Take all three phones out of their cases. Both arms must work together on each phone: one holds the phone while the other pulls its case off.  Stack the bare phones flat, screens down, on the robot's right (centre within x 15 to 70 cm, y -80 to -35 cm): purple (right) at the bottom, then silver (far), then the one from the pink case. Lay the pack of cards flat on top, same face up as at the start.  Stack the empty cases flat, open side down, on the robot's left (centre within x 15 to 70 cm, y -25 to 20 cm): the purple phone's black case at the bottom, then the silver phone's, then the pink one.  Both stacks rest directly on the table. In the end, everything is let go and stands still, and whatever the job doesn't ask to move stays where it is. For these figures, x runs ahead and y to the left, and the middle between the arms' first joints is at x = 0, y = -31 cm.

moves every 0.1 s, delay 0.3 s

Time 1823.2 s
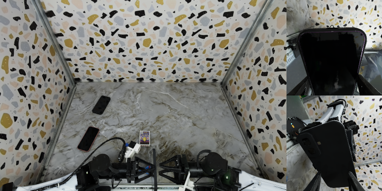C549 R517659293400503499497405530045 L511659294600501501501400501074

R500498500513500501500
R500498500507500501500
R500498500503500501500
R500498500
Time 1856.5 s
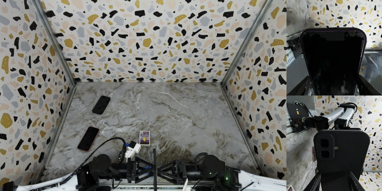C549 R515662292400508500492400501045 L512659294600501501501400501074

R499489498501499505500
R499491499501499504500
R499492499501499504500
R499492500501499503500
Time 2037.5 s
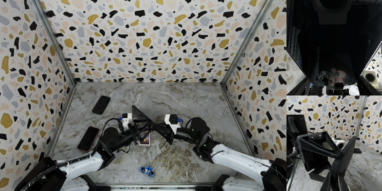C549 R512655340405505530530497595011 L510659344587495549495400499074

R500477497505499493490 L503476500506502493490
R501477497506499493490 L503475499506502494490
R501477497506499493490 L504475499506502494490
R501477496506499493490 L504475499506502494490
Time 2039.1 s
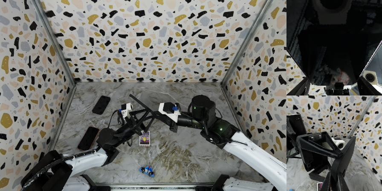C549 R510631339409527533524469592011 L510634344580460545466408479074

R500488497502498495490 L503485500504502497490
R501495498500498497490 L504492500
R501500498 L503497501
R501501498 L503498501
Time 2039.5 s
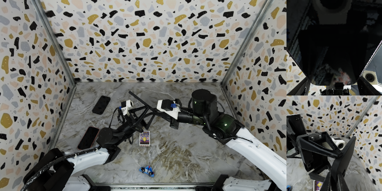C549 R510625339411531535522462590011 L509628344577452542460412474074

R501501498 L503498501
R501501498 L503498501
R501501498 L503499500
R500502498 L503500500
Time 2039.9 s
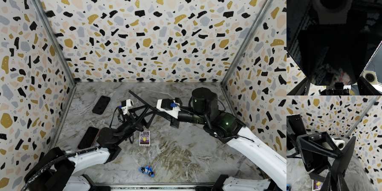C549 R510624339412532535521461590011 L510627344576451542459413473074

R500503498 L502501500
R500504498 L502502500
R499504498 L502502500
R499504497 L501502499
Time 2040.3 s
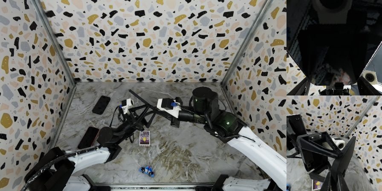C549 R510623339412532535522461590011 L510626344576450541459413473074

R499504497 L501502499
R499504497 L501502499
R499504498 L501502499
R499503498
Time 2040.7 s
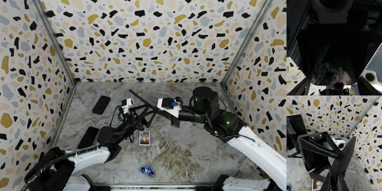C549 R511623339412532534521461590011 L510626344577451541459413473074

R499503498
R499503498
R499509498498499502490 L501507500498500502490
R499514498497500504490 L501513500497500504490
R499520498495499506490 L501518500495500506490
R498522498495499507490 L499521499495499507490
R496523498495498507490 L498522499495498507490
R496523498495498507490 L497522499495498507490
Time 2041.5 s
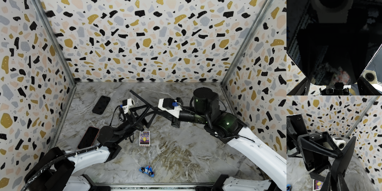C549 R511625339411530535523464590011 L511628344579453540461412475074

R497522498496498507490 L498522500495498507490
R497522498496498507490 L498521499496498507490
R497522498496498507490 L498521499496498507490
R496521497497498507490 L498521499496498507490
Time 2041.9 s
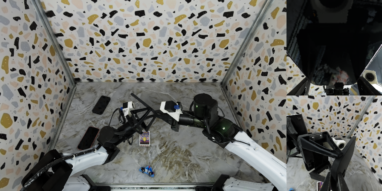C549 R512631339409526533525471592011 L511634344582462543467408480074

R496521497497498507490 L498521499497499507490
R497521497497498507490 L498521498497499507490
R497521497497498507490 L498521498497499507490
R497520496497498508490 L499520497497499507490
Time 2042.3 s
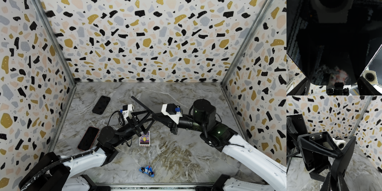C549 R512636340408521532527478594011 L511640344584470545474405486074

R497519496498498508490 L499519497497499507490
R498519495498498508490 L499519497498499507490
R497518495498498508490 L499519497498499507490
R497518496498498508490 L498518497498499507490
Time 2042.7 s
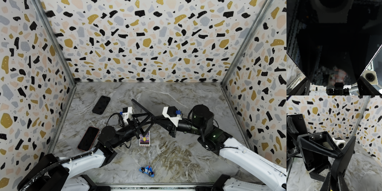C549 R512643340407517531529485594011 L511647345586479546481402491074

R497517496498498508490 L498518497498498507490
R497517496499498508490 L498518497498499507490
R497511495500498506490 L499512497500499504490
R497509495501498506490 L499511497501499504490
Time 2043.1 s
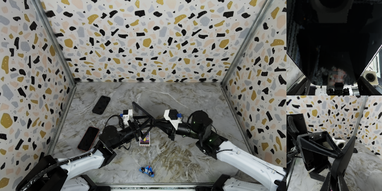C549 R512649341406511531531492595011 L511653345588489547489401497074

R498508495501498505490 L499508496502499503490
R498508495501498506490 L499509496501499503490
R498504494502498505490 L499505496502499502490
R498503494503498505490 L499504496503500502490
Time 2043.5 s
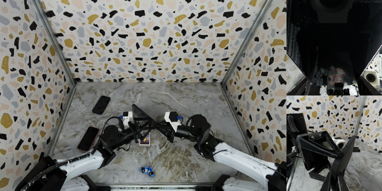C549 R512654341405508531531498595011 L510658345588496547495400501074

R498502495503498505490 L500503496503500502490
R498504494503498505490 L500505496503500502490
R498504494502498505490 L500505496502500502490
R498501494503498504490 L500502495503500501490
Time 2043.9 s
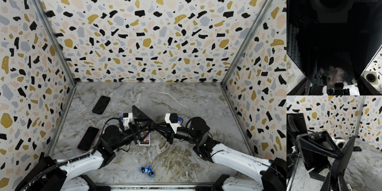C549 R512657341405506531531502595011 L510661345588500548498400504074

R498498494504498503490 L500499496504500500490
R498496494505498503490 L500497496505500500490
R498495494505498503490 L500496495505500499490
R499495494505498503490 L500496495505500499490
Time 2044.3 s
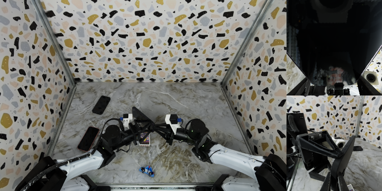C549 R512659341405504531531505595011 L510663345588504548501400506074

R499495494505498502490 L500496495505500499490
R499494494505498502490 L501495495505500499490
R499494494505498502490 L501495495505500499490
R498494493505498502490 L501495495505500499490
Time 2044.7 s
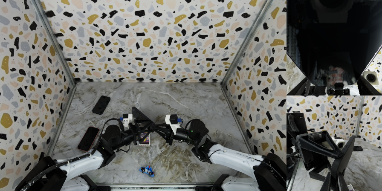C549 R512660341405503531531505595011 L510664345588505548502400506074

R499494493505498502490 L500496495505500499490
R499494494505498502490 L500495495505500499490
R498494494505498502490 L501495495505500499490
R499494494505498502490 L501495495505500499490
R499494494505498502490 L501495495505500499514
R498494494505498502490 L501495495505500499506
R498494493505498502490 L500495495505500499500
R503491502504504503490 L495494503505496498500
R503490502504503504490 L494493505505495498500
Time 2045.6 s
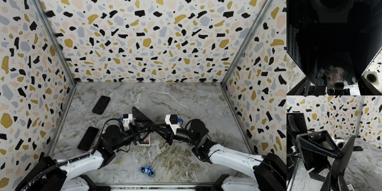C549 R512660340404504529529504596011 L511664344589505546502400506080

R503490502504503504490 L494493505505495498500
R503490503504503504490 L494492506504495497500
R502490504503503503490 L495493506503495498500
R502492504502504502490 L496495506502496498500
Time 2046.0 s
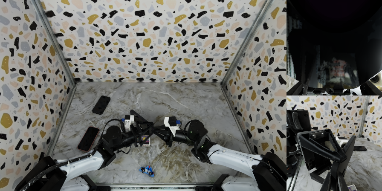C549 R511661339404504526526503596011 L512664342590505544503400505080

R503494505501504501490 L497498505501497499500
R503497505500503501490 L498500503
R502500505499503500490 L499503501
R502501505 L500505501
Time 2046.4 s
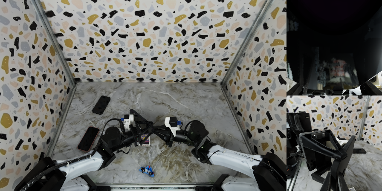C549 R511659338404501526526501596011 L511662342589502545501400501080

R502501505 L500505500
R502501504 L500505500
R501501504 L500505499
R501501503 L500504499
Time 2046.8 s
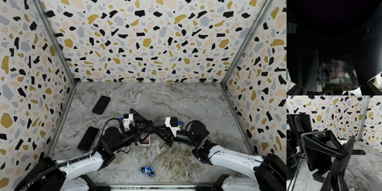C549 R511658338404500526526500596011 L511661343588500547500400500080

R501501503 L500504499
L501503500
L500503500
R499500501500504500490 L501504501
R499500500500508500490 L502504501
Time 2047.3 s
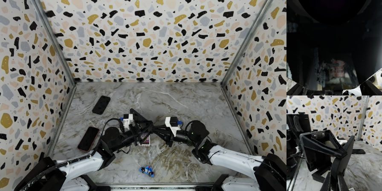C549 R511658338404501527527501596011 L511662343588500547500400500080

R500500501500512500490 L502504501
R500500499500513500490 L502503501
R501501502500515500490 L502502501
R501501504500516500490 L502502501
R502501505500516500490 L502502501
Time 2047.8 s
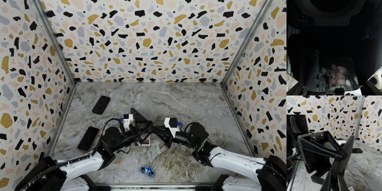C549 R511658338406501534534501594011 L511662343588501547501400501080

R503500505501516501491
R504499505501516501491 L501498500
R504498504501517501491 L500497500
R504496505501513502491 L500497500
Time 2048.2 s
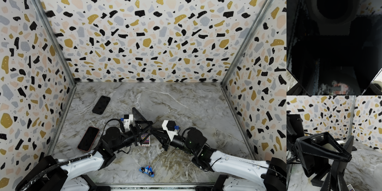C549 R510659337411502546546501589011 L511663343588502547502400502080

R505495505502509502491 L500497500
R505495506502505502491 L500497500
R503495503502503502491 L500497500
R501495501 L500497500
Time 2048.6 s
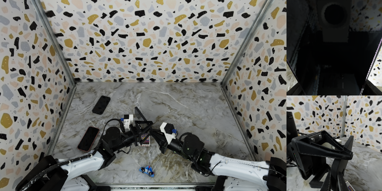C549 R509660337417503556556500583011 L511664343588502547502400502080

R501495500 L500497500
R500495500 L500498500
R500495499 L500498500
R500495499 L500498500
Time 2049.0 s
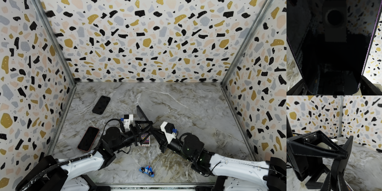C549 R510660338419503559559500581010 L511663343588502547502400502080

R500495499
R499496499
R499496499
R500498500
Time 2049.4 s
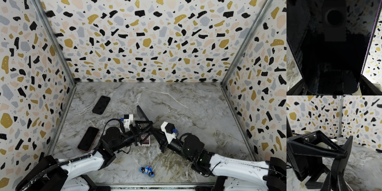C549 R510660338420502559559500580010 L511663343588502547501400502080

hold
hold
hold
hold
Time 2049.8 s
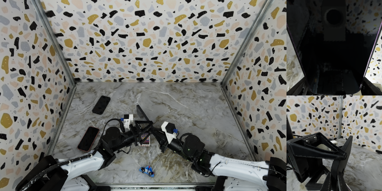C549 R510659338420501559559500580010 L511663343588502547501400502080

L500499500500500500470
L500499500500500500470
L500500500499500500476
L500500500499500500476
L500500500499500500476
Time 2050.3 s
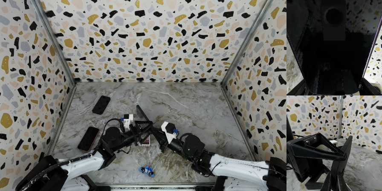C549 R510659338420501559559500580010 L511663343588501547501400501074

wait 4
R500499500500500500521
R500500500500500500521
R500500500499500500516
R499508501497500497500 L501494500503500499490
R498513501496500496500 L501491500504500498490
R498513501496500496500 L500491501504500498490
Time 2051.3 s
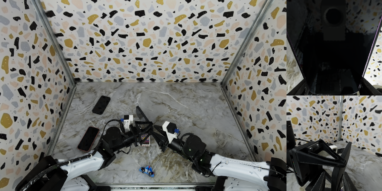C549 R511656338419497559559500581029 L511665343588505547502400505074

R498512501496500496500 L500491501504500498490
R499511501497500496500 L500492501504500498490
R499509501498500497500 L501492500504500498490
R499505501 L501493500504500499490
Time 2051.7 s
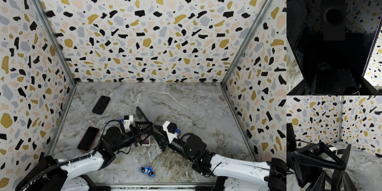C549 R511656338419497559559500581029 L511665343588505547503400506074

R499502501 L500496500
hold
hold
R500498500
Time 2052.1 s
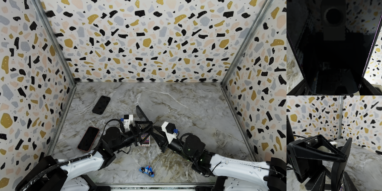C549 R510659338419501559559499581029 L511663343588502547501400503074

R500498500
R500498500
R500498500
R500498500
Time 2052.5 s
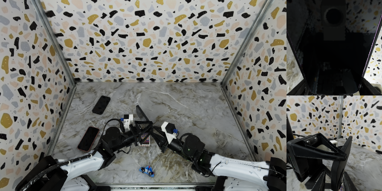C549 R510659338419501559559499581029 L511663343588502547501400502074

R500498500
R500498500
R500498500500500501495
R499498500500500501495
R500498500500500501495
R500498500500500501495
R500498500500500501495
R500498500500500501495
R500498500500500501495
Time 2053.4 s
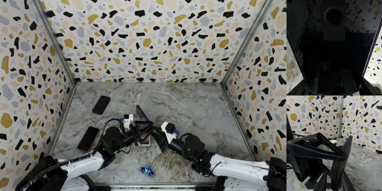C549 R510659338419501559559500581024 L511663343588502547501400502074

R500498500500500500495
R500498500501500500495
R500498500501500500495
R500500500500500500495
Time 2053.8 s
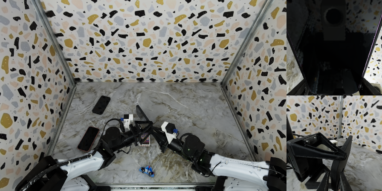C549 R510659338419501559559500581017 L511663343588502547501400502074

R500500500500500500495
R500500500500500500495
R500500500500500500495
R500500500500500500495
